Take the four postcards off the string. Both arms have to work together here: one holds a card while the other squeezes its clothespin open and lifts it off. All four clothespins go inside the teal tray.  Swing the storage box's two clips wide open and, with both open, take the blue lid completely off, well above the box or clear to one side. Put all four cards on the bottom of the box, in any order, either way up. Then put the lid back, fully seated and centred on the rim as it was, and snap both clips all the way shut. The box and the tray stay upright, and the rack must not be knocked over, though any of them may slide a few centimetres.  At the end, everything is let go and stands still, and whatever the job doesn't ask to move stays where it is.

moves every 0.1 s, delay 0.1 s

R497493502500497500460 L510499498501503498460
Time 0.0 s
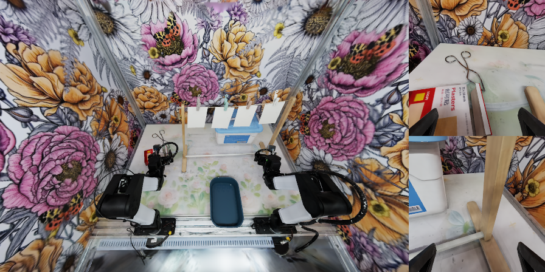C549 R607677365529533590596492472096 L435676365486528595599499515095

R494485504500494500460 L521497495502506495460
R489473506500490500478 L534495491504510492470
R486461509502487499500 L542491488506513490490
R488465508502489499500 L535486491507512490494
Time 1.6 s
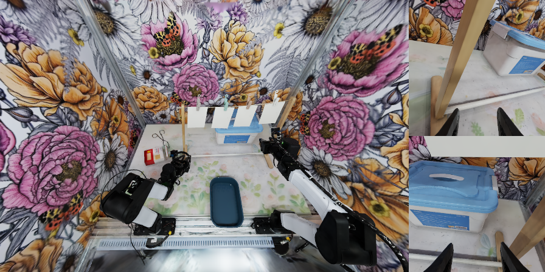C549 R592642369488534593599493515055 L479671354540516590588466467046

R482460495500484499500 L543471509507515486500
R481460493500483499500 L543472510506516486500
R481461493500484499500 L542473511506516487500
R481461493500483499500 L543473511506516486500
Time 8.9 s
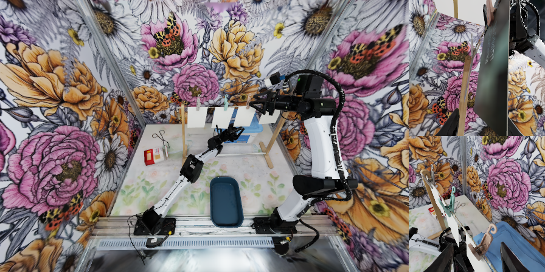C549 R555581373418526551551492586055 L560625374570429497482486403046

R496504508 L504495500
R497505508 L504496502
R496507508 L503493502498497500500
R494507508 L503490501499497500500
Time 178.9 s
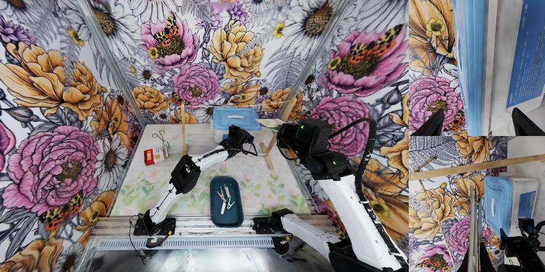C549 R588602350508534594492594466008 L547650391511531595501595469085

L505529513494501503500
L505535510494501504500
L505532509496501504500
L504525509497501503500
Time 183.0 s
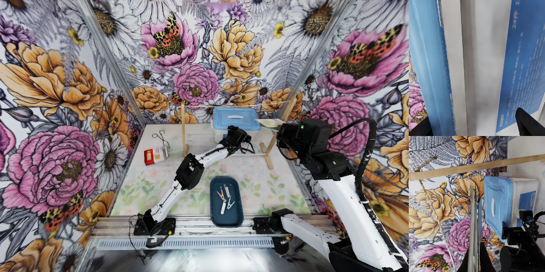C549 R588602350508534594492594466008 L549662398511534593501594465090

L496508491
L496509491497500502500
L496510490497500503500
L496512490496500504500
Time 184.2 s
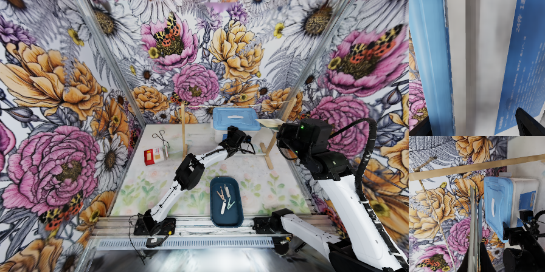C549 R588602350508534594492594466008 L549662398512530594504595469090

L495515487494500506500
L495516488494500506500
L495517488494500506500
L500500500500500500500
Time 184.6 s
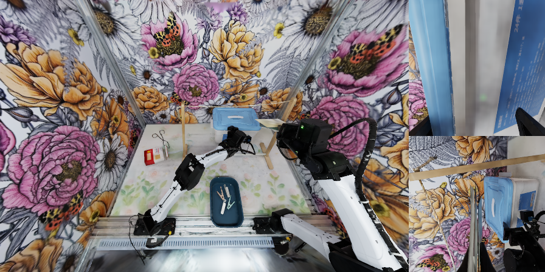C549 R588602350508534594492594466008 L549662397512531594504595469090

L500500500
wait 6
L500500499
L500502497
L500503495
L500506494
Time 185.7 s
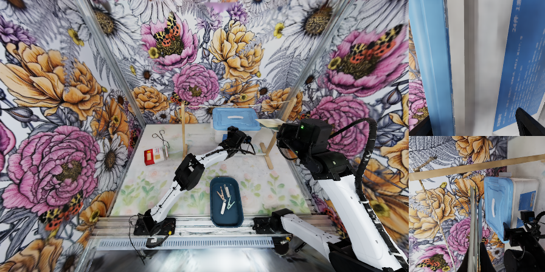C549 R588602350508534594492594466008 L549662397512530594505595469090

L500507492
L499507490
L499508489498500502500
L499509489497500503500
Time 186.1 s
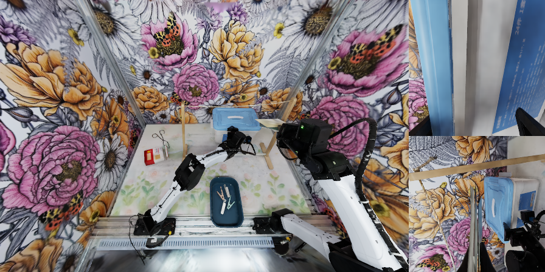C549 R588602350508534594492594466008 L549662397513528595507596471090

L499510489496500504500
L498512490496501504500
L498513490496501504500
L498514490496501504500
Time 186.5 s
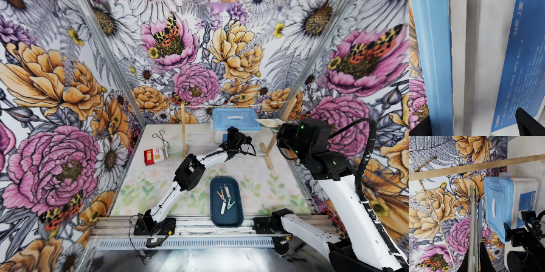C549 R588602350508534594492594466008 L549662396513527595507596472090

L499511491497501503500
L498509492497501502500
L498510491497501502500
L498510490496501503500
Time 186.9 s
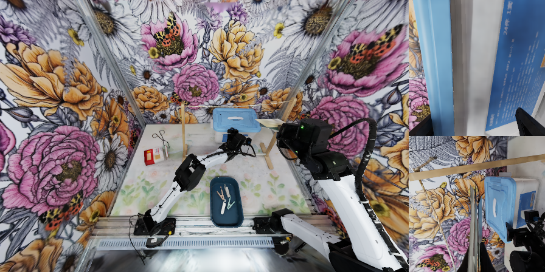C549 R588602350508534594492594466008 L549664395513527595507596472090

L498510489496501504500
L498511489496501504500
L498511488496501504500
L498511488496500504500
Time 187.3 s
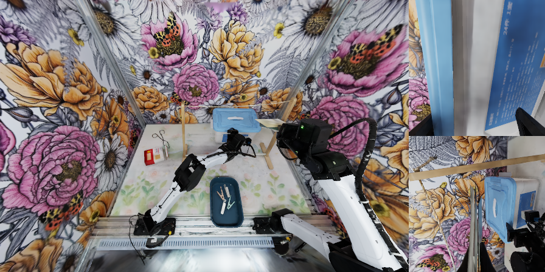C549 R588602350508534594492594466008 L549664395513527596508596472090

L499511489496500504500
L498511489495500504500
L499512490495501504500
L499512490495501504500
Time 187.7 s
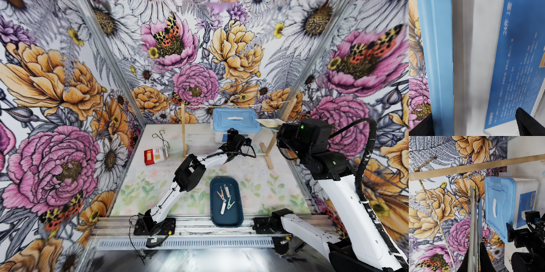C549 R588602350508534594492594466008 L549664395513526596508596473090

L499512490495501504500
L499512491496501504500
L500500500500500500500
L500500500
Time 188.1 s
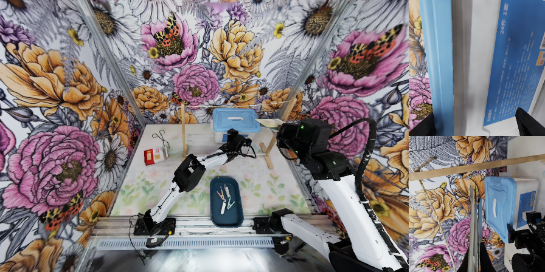C549 R588602350508534594492594466008 L549664393513527595508596471090

hold
hold
hold
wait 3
L500501500
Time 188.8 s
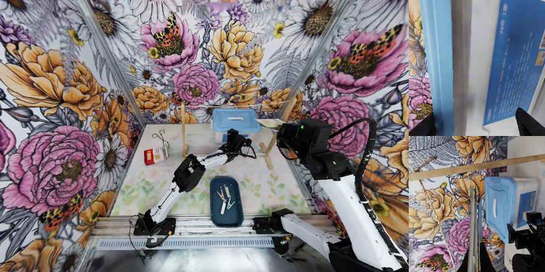C549 R588602350508534594492594466008 L549664393513527595508596472090

L500502498
L500502496
L500503495
L499503495
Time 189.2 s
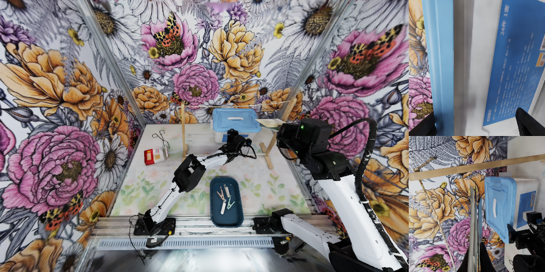C549 R588602350508534594492594466008 L549664393513526596509596473090

L499503495
L499503496
L499503497
L500497498
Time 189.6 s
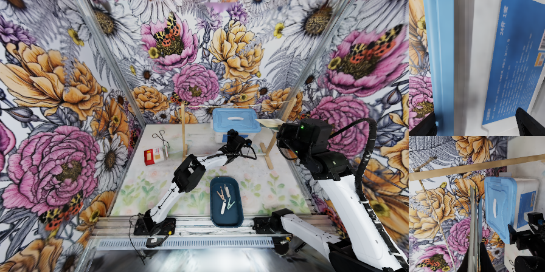C549 R588602350508534594492594466008 L549664392513526596510596473090

L499491498
L504486498501499504500
L509482499504499505500
L513477500507498505500
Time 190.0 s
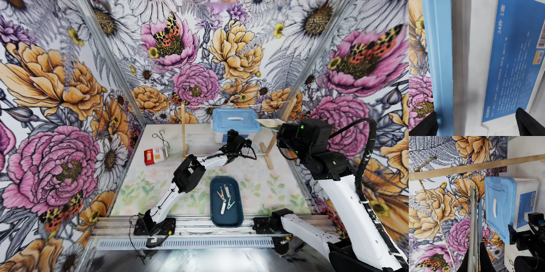C549 R588602350508534594492594466008 L549664391512527595507596472090

L516473504510497504500
L513473509512496503500
L510474512512495503500
L504477513510495502500
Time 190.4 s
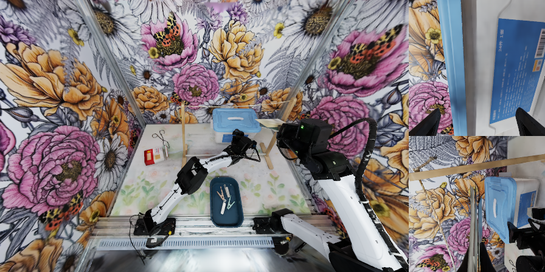C549 R588602350508534594492594466008 L555660389511523597500597476090

L501477515509496499500
L498479513507497498500
L497481513506497497500
L498483512506497496500
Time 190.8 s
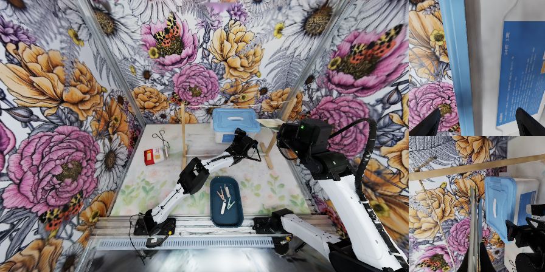C549 R588602350508534594492594466008 L556658390509520597497598480090

L498484511506497496500
L498486510505498496500
L498486510505498496500
L499486508505498496500
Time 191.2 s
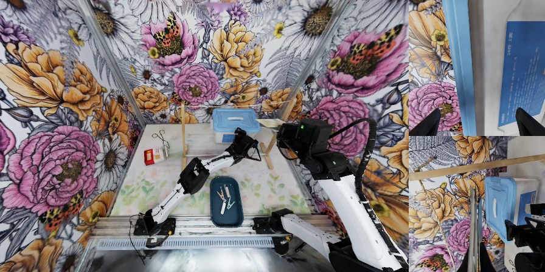C549 R588602350508534594492594466008 L557657390509519598497598481090

L499488507504498496500
L497491506503499497500
L497496504
L498499502
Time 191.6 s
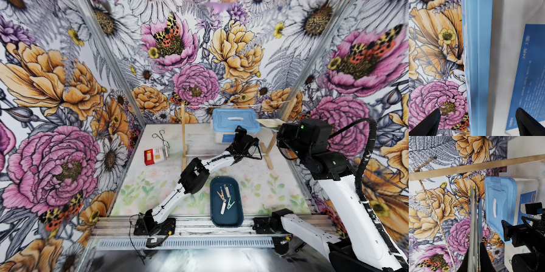C549 R588602350508534594492594466008 L557654392508515598500599485090

L499501500
L501502499
L501503498
L501503498
L501503498
L501503498
L501503499
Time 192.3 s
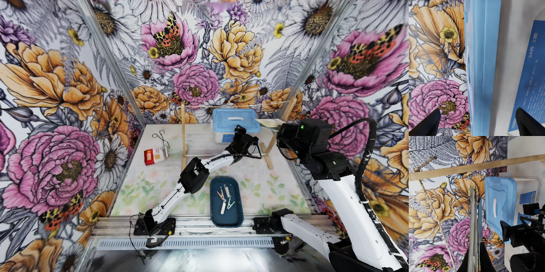C549 R588602350508534594492594466008 L556654393508515599501599485090

L501501499
hold
hold
L501500499499500500460
L500500499499500500460
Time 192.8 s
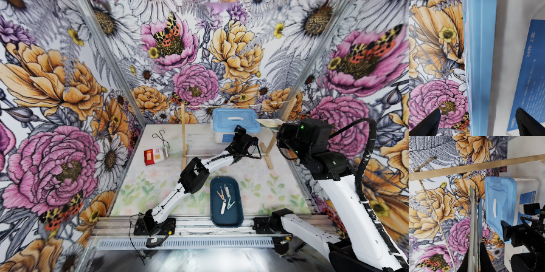C549 R588602350508534594492594466008 L556654393508515599501599485081

L500500499499500500460
L500499500500500500473
L500499500500500500483
hold
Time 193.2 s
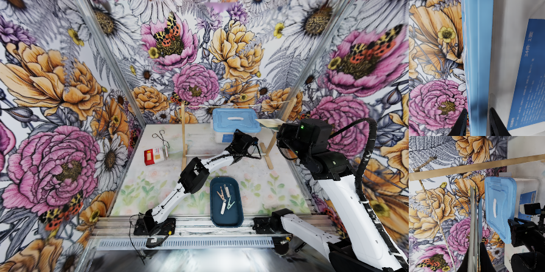C549 R588602350508534594492594466008 L556655393508515599500599485026

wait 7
L500496500
L500495500
L500492501
L500489500
L501485500
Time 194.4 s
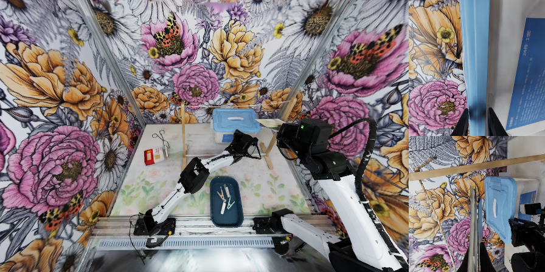C549 R588602350508534594492594466008 L556655393508516598499599484024

L501483500503500498500
L500484500503500498500
L500482500504500498500
L500479500505500498500
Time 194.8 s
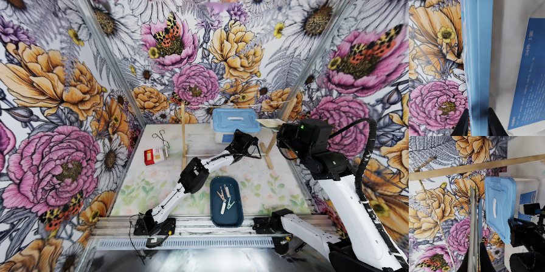C549 R588602350508534594492594466008 L556654393508516598499599484024

L500478500505500498500
L500478500505500497500
L499478500505500497500
L499478500505500496500
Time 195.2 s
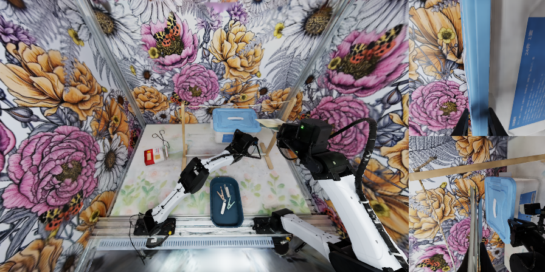C549 R588602350508534594492594466008 L556654393508516598497599484024

L499479500504500496500
L499480500504500496500
L500480500504500497500
L499481500504500497500
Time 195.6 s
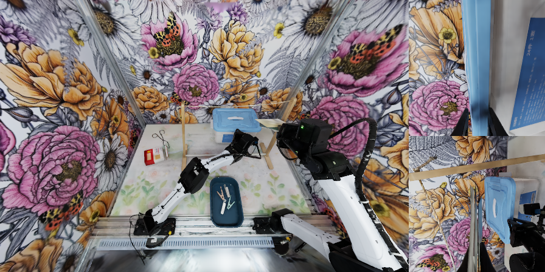C549 R588602350508534594492594466008 L556653393508515599498599485024

L499482499503500497500
L499485499502499497500
L499488499
L499492500
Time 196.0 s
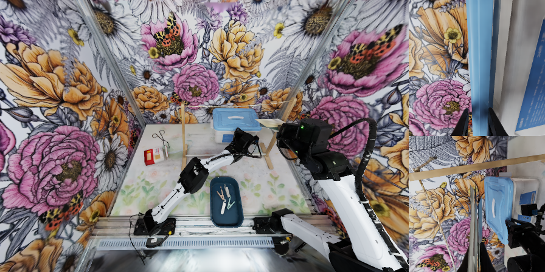C549 R588602350508534594492594466008 L556650393508513599500599487024

L498495501
L499496501
L499497500
L499498500
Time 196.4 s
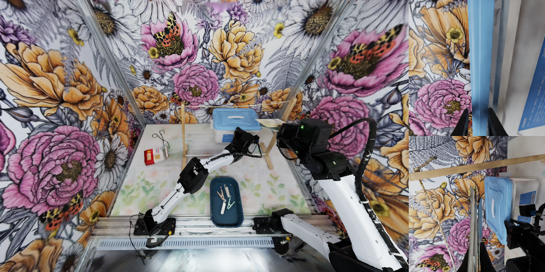C549 R588602350508534594492594466008 L556649393508512599500599488024

hold
L499502500
L500502500
L500502500
hold
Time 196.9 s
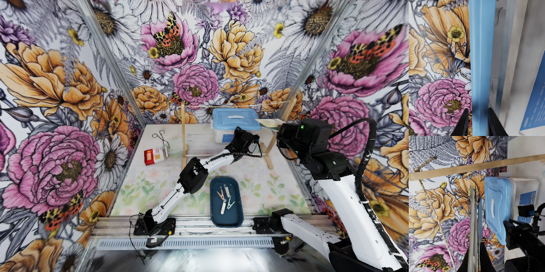C549 R588602350508534594492594466008 L556648393507512599501599488024

L500503500
L500503500
L500502500
L500502500
L500502500
L499502500504500501500
L498502501508500501500
L495503501511500501500
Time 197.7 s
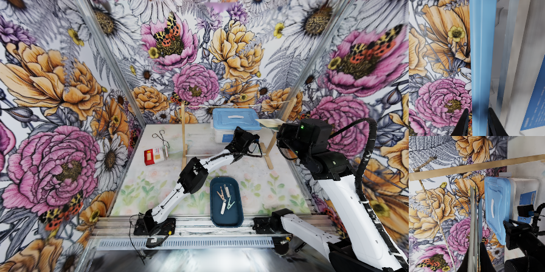C549 R588602350508534594492594466008 L556648393507511599501599489024

L493501502513500501500
L494496501512500500500
L492491502511500499500
L490491503509500498500
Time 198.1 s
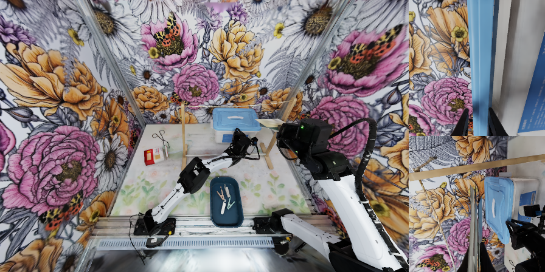C549 R588602350508534594492594466008 L555651393508503600500600497024

L489495504508500499500
L488495506506500500500
L489497507504500501500
L489500508
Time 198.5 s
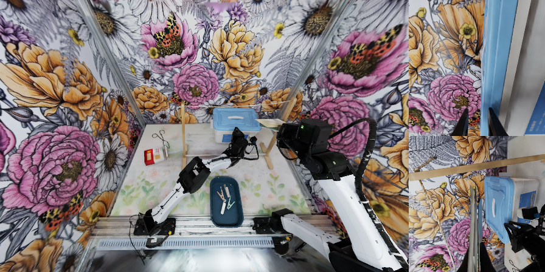C549 R588602350508534594492594466008 L553648393507496600502600504024

L488502510
L489504509500501503500
L492507508500502503500
L496509505500503504500
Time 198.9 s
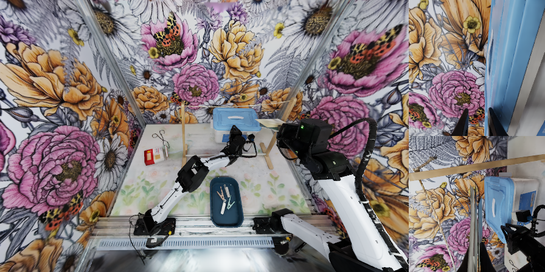C549 R588602350508534594492594466008 L549646395505494600504600506024

L497509505499503504500
L497509506498503504500
L496507507497503504500
L496508506497502504500
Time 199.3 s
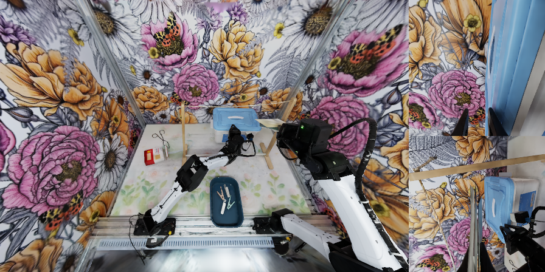C549 R588602350508534594492594466008 L548646396505493600504600506024

L498511505497502504500
L500513503497503504500
L502515502497503504500
L501514502497503503500
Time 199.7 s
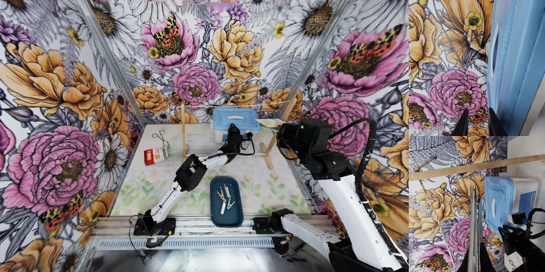C549 R588602350508534594492594466008 L547645397505494600504600506024

L501514502498502503500
L500513502498502503500
L500509502499501502500
L500506502
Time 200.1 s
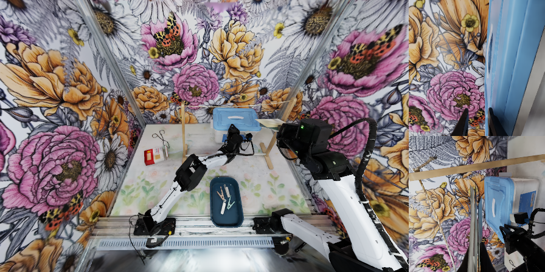C549 R588602350508534594492594466008 L547647397507495600502600505024

L500505501
L500505501
L500505501
L500505501
L500505500
L500505500
L500505501
L500505501
L500505500
L500505501
L500504501
L500504500
L500504500
L500504501
L500504500
L500504500
L500505501492500501500
L500505502485500501500
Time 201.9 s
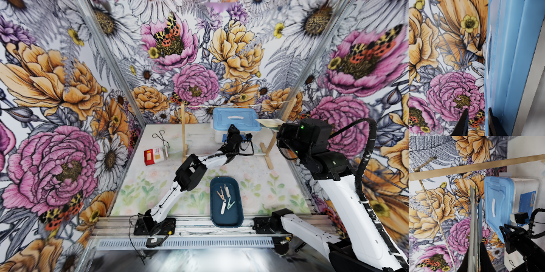C549 R588602350508534594492594466008 L547647398508495600502600505024

L500507503478500501500
L500508503474501502500
L498509498479501502500
L497509493486501501500
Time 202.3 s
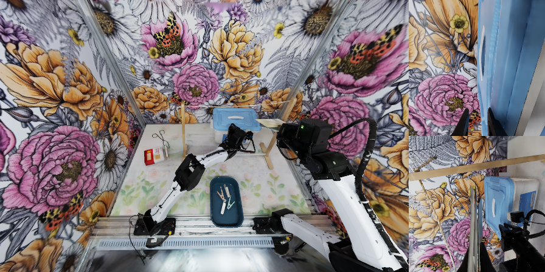C549 R588602350508534594492594466008 L548647399507510599501599489024

L497508490492500501500
L498508488494500501500
L499508487494501502500
L500509487495501502500
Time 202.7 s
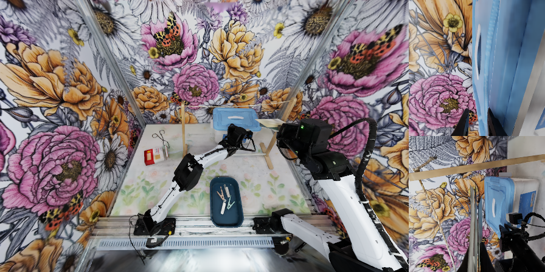C549 R588602350508534594492594466008 L547647399508516598502599484024

L501511488495501502500
L502512489496501502500
L502513489496500502500
L502515489495500503500
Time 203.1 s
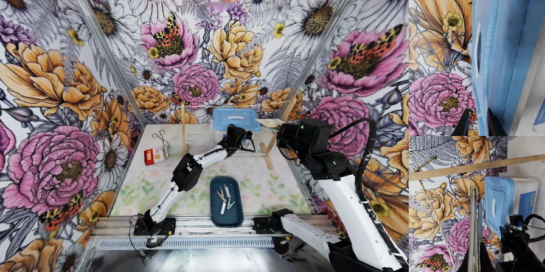C549 R588602350508534594492594466008 L546647398508516598503599484024

L502515487495500503500
L501516486495500504500
L502516484494500504500
L502516485494500504500
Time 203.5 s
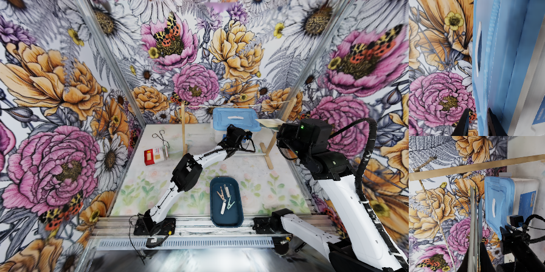C549 R588602350508534594492594466008 L546647397508515599504599485024

L503516486494500504500
L503516487494501505500
L504510487495501505500
L505505486496501505500
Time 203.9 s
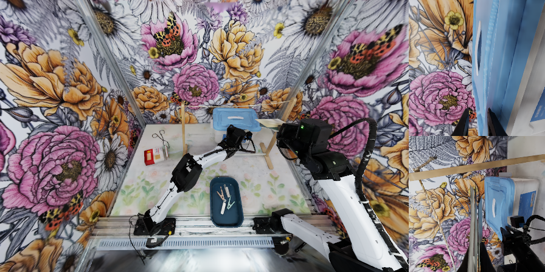C549 R588602350508534594492594466008 L546647396507515599505599485024

L511506480497501505500
L516507475498501504500
L516507476498501504500
L518509480499501503500
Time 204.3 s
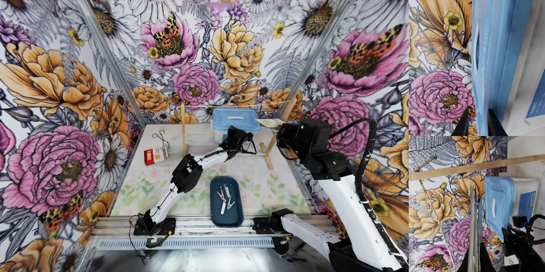C549 R588602350508534594492594466008 L547648393507516599503599484024

L515507488
L513505493
L511503496503499499500
L509495496503499498500
